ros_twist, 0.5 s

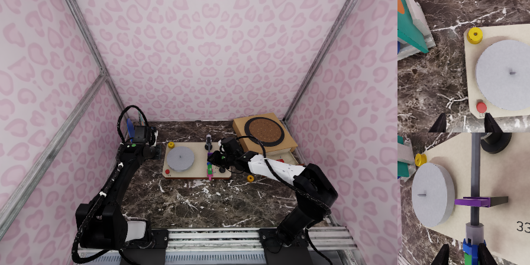R 332 -2 131, 40 58 -71, 0 -78 -63, 30. L 345 279 196, 54 -5 -84, -9 -100 1, 39. Camera -115 61 888, 65 0 -76, -1 -100 -1

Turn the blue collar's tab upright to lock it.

right_twist: {linear: {x: 0.000, y: 0.019, z: 0.006}, angular: {x: -0.55, y: 0.01, z: 0.00}}
right_gripper: {position: 0.029}
left_twist: {linear: {x: -0.001, y: 0.000, z: 0.000}, angular: {x: 0.00, y: 0.00, z: 0.00}}
left_gripper: {position: 0.039}
